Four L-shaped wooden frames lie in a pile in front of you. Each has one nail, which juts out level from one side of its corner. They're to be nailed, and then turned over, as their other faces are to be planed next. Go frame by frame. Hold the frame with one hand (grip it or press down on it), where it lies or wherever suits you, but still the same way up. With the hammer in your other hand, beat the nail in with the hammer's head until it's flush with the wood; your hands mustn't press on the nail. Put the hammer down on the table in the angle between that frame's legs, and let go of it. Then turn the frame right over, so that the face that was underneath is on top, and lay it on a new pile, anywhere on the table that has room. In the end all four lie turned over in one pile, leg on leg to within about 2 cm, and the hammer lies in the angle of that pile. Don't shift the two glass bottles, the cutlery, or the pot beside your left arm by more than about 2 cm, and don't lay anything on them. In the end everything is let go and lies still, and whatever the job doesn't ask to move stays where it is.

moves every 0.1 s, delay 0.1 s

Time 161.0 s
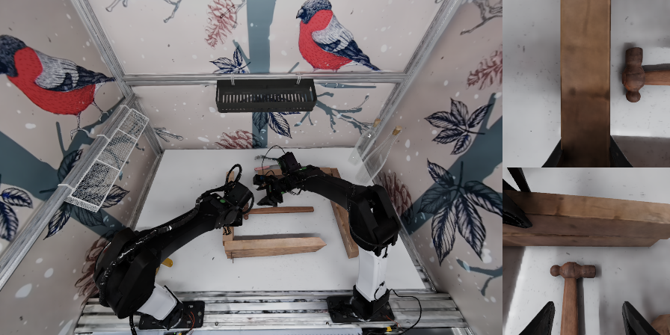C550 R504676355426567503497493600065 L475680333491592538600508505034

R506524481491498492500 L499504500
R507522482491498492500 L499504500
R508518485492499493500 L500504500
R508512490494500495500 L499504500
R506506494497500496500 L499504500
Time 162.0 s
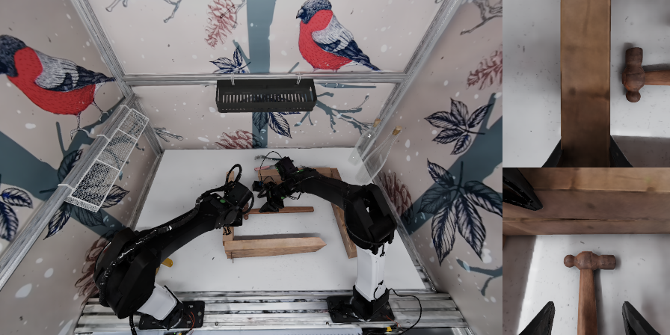C550 R505683350431572495495502600065 L475680333491592538600508505034

R499498501 L499504500
R499498501 L499504500
R499498501 L499504500
R499498501 L499504500
R499498501 L499504500
R499498501 L499504500
R499498501 L499504500
R499498501 L499504500
R499498501 L500504500
L500504500
L499504500
R498512502501498501500 L500502500
R497527502 L500500500
R498539501
R500548498
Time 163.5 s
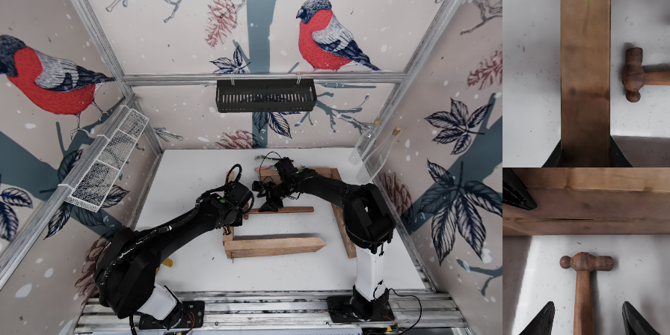C550 R505687351430572496495501600065 L475680333491592538600508505034

R500539498
R498527500502498501500
R498514502503498502495
R498508501502498502495
R500507499501498501491
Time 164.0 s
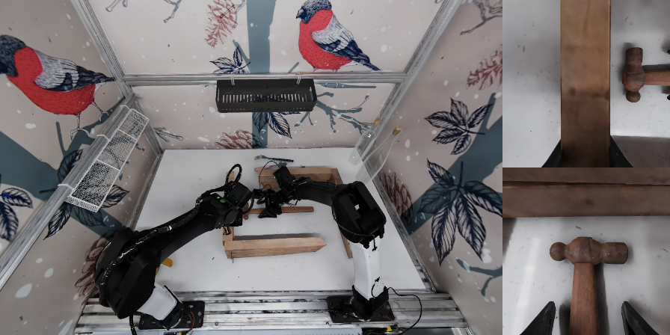C550 R505696351430572496495501600061 L475680333491592538600508505034

R501508497500498500494
R501509496499498500491
R501509496499498500494
R501508496498498500491
R501505497499499500493
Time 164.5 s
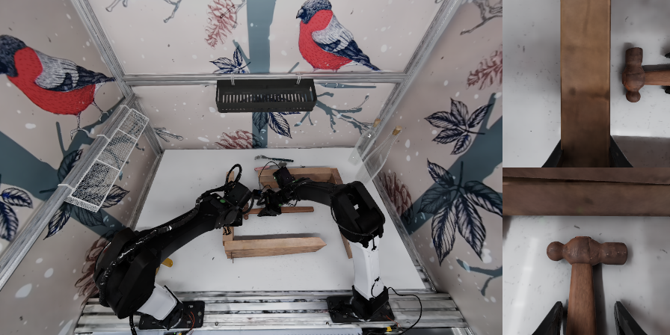C550 R505698351431572495494501600047 L475680333491592538600508505034

R500501498499499500490
R500500499499500500494
R501500499499500500490
R501500499499500500493
R501500499499500500465
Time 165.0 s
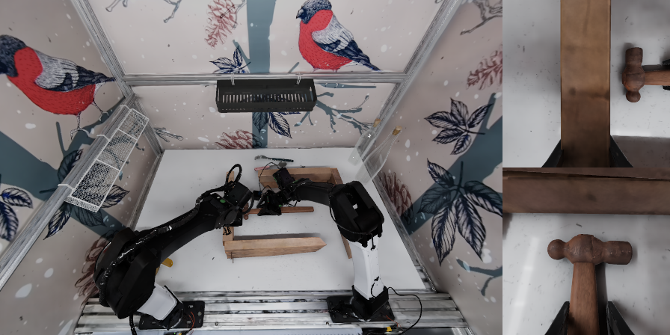C550 R505698350430571495493501600031 L475680333491592538600508505034

R501500500500500500469
R500500501500501500476
R500499501500500500476
R500484501500500500476
R500470501
R500458502
R500459503
